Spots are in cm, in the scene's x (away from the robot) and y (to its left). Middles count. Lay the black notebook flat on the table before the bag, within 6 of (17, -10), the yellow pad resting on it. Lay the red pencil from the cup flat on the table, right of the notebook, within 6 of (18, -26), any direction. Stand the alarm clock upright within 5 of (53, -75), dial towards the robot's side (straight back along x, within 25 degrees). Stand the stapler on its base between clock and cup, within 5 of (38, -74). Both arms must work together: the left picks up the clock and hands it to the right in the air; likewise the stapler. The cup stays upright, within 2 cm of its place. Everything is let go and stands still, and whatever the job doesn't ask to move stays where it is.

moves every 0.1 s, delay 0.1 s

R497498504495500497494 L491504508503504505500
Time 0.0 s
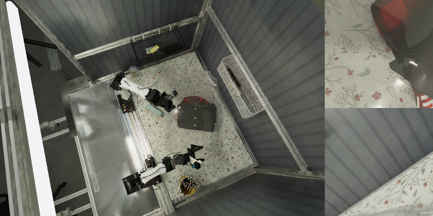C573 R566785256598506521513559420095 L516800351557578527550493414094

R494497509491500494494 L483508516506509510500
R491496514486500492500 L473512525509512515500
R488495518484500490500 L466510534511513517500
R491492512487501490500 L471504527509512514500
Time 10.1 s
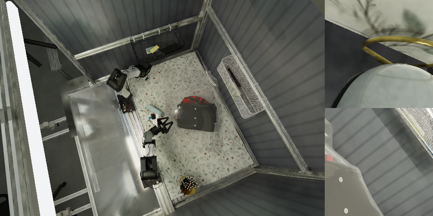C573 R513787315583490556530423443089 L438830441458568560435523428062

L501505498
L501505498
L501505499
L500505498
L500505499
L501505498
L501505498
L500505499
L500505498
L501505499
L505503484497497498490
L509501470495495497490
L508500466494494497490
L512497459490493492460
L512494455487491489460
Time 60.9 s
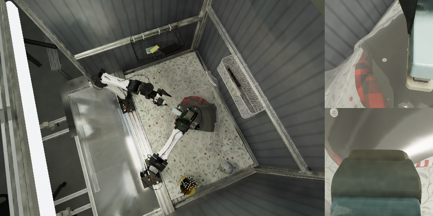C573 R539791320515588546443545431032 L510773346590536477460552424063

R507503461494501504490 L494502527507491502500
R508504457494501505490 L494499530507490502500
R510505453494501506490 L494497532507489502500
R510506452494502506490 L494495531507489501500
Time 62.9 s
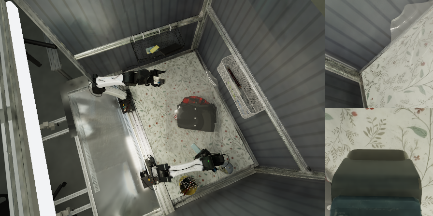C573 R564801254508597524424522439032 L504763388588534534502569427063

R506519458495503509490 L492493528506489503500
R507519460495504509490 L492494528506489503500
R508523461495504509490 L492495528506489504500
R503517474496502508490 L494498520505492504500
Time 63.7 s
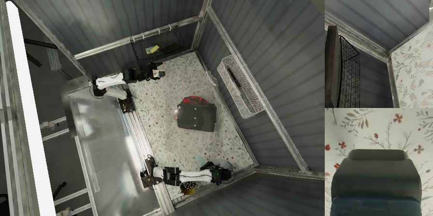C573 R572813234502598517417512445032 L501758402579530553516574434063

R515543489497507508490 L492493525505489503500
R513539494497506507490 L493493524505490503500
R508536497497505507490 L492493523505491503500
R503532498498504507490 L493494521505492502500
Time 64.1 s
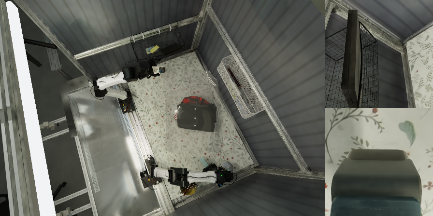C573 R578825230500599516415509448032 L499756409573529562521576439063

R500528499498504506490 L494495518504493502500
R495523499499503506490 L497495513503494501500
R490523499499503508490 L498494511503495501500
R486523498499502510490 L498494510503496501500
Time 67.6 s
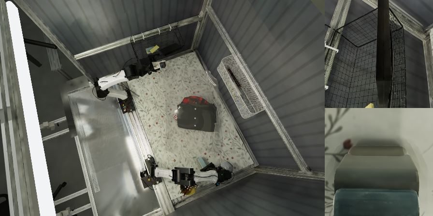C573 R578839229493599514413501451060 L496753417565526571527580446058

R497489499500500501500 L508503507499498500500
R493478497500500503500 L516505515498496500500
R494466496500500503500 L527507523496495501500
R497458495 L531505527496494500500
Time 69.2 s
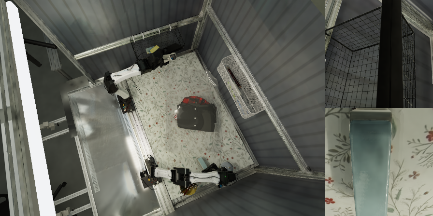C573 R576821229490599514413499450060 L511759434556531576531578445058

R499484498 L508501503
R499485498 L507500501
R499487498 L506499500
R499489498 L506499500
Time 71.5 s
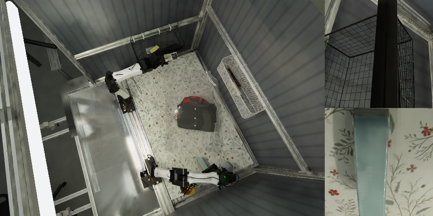C573 R576817228493599514413501451060 L513759435558531575530578444015

L499500499500500500485
L499500499500500500485
L499500499500500500485
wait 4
L498495496499499501490
L497489493499499502490
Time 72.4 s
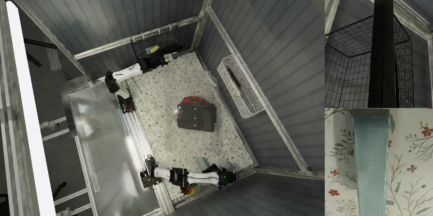C573 R576817228494599514413501451060 L513759435558531575530578444015

L498480491
L501472490501499498490
L503476494501499496490
L501484498501498496490
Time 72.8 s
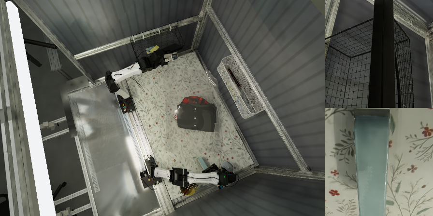C573 R576817228494599514413501451060 L513755431558534574527578443015

L500491502501498497490
L501492502501498497490
L502490502502498496490
L502489502502498496490
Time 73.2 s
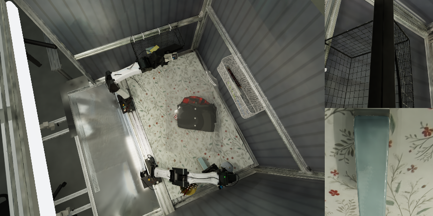C573 R576817228494599514413501451060 L513755431557535574526578443015

L502489502502498496490
L502489502502499496490
L501491501501499496490
L501494501501500497490
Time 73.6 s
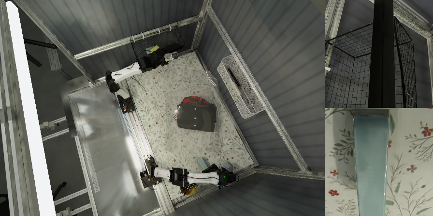C573 R576817228494599514413501451060 L513753431557534575528578444015

L501496501
L501497500
hold
hold
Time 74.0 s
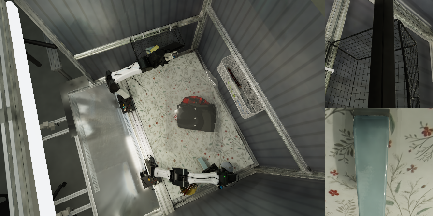C573 R576817228494599514413501451060 L513752432557532575530578445015

hold
hold
R498492500500496496460 L497492493500499502490
R496484499500493492460 L494483485500498505490
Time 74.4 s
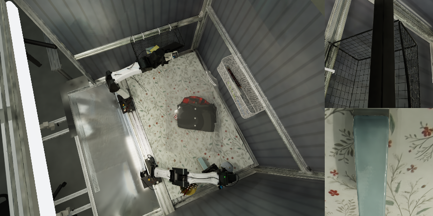C573 R576817228493599514413501451042 L513752431558531576530578445015

R492471497500489486479 L487470473502499506490
R491455495500487480500 L479466466503499507490
R492448493500487477500 L473482463502499510490
R494451492499487478500 L468495462501499511490
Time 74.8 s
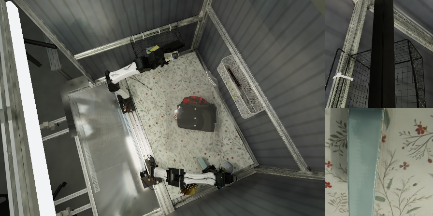C573 R572810227503599514418510443021 L513738420560527575529580447015

R494462493499488482500 L466503465501499511490
R493469493499488484500 L467511466500499511490
R492470492500488484500 L469516467499499510490
R492467492500489483500 L471520468498499510490
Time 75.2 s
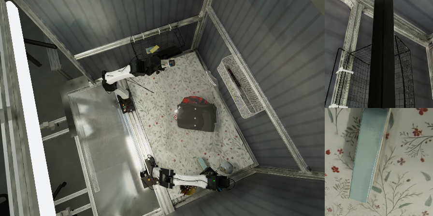C573 R568802224514598514426519436021 L507737407562530572523581446015

R492464491499489481500 L470529471498498511490
R491464492499488480500 L469538475498498513490
R491466492498488481500 L469543478499497514490
R490468490498487481500 L468547483500497515490
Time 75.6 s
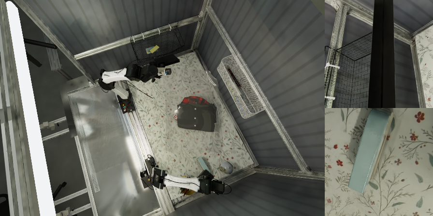C573 R564794221526595515435529430021 L501742395565535568517580442015

R489469490498487481500 L468548486500496515490
R488471490497487481500 L467548489501496515490
R486472490497487481500 L466548491502496515490
R484473490496486480500 L465548493502496515490
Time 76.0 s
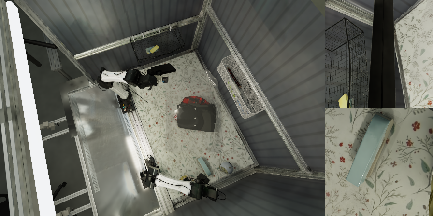C573 R558788216537592517445536425021 L496754387563543564508579439015

R483475489496486480500 L464547496503495515490
R481478489495485480500 L464546498504495515490
R479480489494485479500 L464547499505495515490
R478483489493485480500 L463546500506496515490
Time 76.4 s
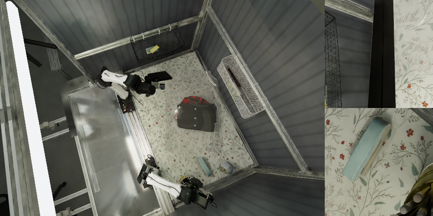C573 R551785211546587517454540420021 L491766382560550562502577436015

R478484490491486480500 L463544501506496514490
R479485490490486479500 L463543502507496514490
R478487491490486480500 L464542503507496514490
R479488492489487480500 L465543502508496515490
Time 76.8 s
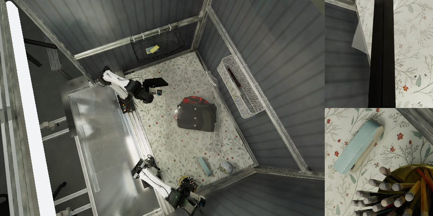C573 R542784206556581516465541416021 L485779377556556560495575434015

R481489493489487481500 L466543501509495516490
R481491496489487482500 L466543499509496517490
R482491497488488482500 L471543496512495518490
R482493498488489483500 L474542495513495518490
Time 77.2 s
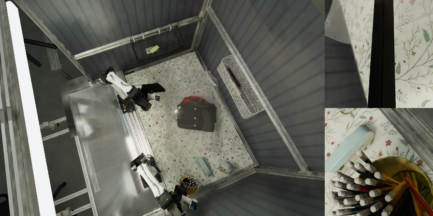C573 R532784199567574512475537410021 L479793370551561560490574433015

R483493499488489483500 L477539495515495517490
R484494498486490483500 L482537496516495516490
R485496499486491483500 L488533498517496514490
R489496501487491484500 L491525502517497512490
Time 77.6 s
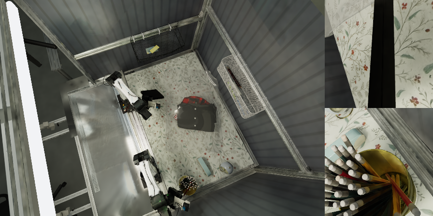C573 R525786196574567507481531407021 L479807362544563564485576436015

R491496501486492484500 L488523509515498511490
R493497501486492485500 L485519516514500510490
R494498501487493486500 L483517520514500510490
R498495502489494488500 L483512521515501511490
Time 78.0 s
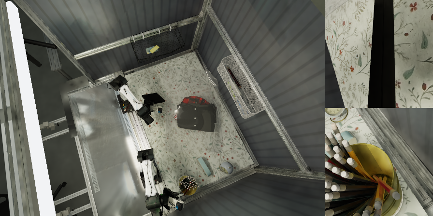C573 R520788193580560502485523404021 L480815359542563566486576437015

R500496503492495490500 L483508521515501511490
R500497503494497491500 L482504522515501511490
R500499503496498492500 L481503523516501512490
R500499503497499493500 L480502524517501513490
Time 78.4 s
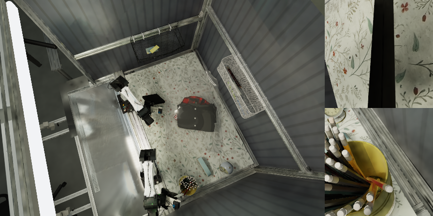C573 R519790193583556501488519403021 L480818358543563565486576436015

R500498503497499493500 L480503525517501513490
R500498502497499493500 L479504525517501513490
R500498502498499493500 L479505525516500513490
R502496503498499494500 L479504524516500513490
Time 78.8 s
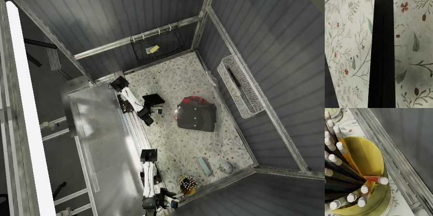C573 R517792192584554499487518402021 L480819358543561566485577438015

R503494504498499495500 L480503524515499513490
R504492504498499495500 L479503523514499513490
R504492504498499495500 L479502523514499513490
R504492504498499495500 L479502523513499513490
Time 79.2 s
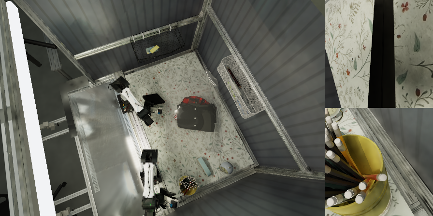C573 R517793192585553499488518402021 L480819359544560567484579440015

R504492504499499495500 L480501522512499512490
R503493504499499496500 L482499518510499511490
R502495503 L485497515508498510490
R501497502 L486496513507498509490
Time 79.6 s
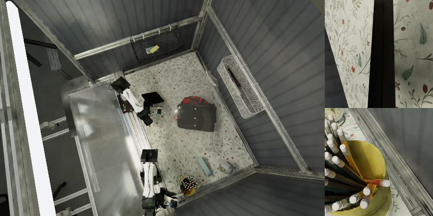C573 R518791193586551499489517402021 L479821361543558570482581444015

R501498501 L487496512506498509490
L489495511506499507490
L492495508505500506490
L495495506504500503490
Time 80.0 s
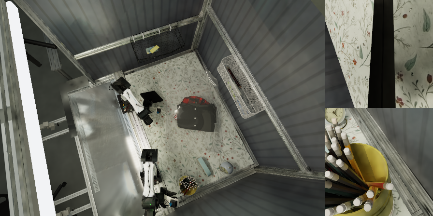C573 R518791193587549499490517402021 L475821364537558573478581446015

L499494503503501501490
L502494502503502499490
L504495500502502498490
L505495499502502497490
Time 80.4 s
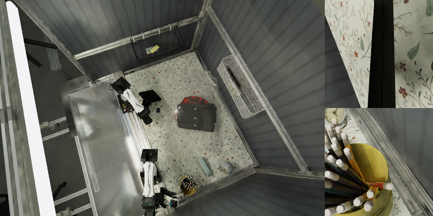C573 R518791193587549499490517402021 L474821365534558574475581447015

L505496499501502497490
L505496499501502497490
L505497499501502497490
L504497499
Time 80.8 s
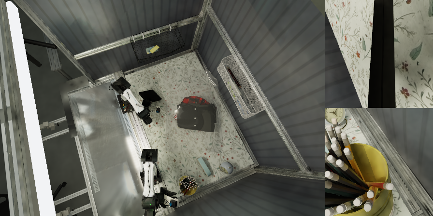C573 R518791193587549499490517402021 L474820365535557574476582448015

L503498498
L502499498
L502500499
hold
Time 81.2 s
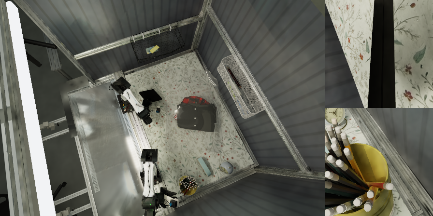C573 R518791193587549499489517402021 L475820365536556575476583449015

hold
L501500498
L501500498
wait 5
L500501499499500500540
L500501499499500500540
L499501500499500501540
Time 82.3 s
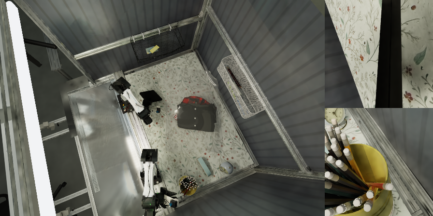C573 R518791193587549499489517402021 L475819365537556574477583449053

L499501500499500501516
L499501500499500501510
hold
hold
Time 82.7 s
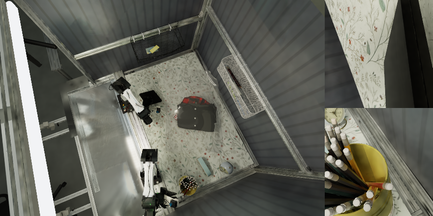C573 R518791193587550499489517402021 L475819365537556574476583450069

hold
hold
L496513491498498499500
L492526482497497498500
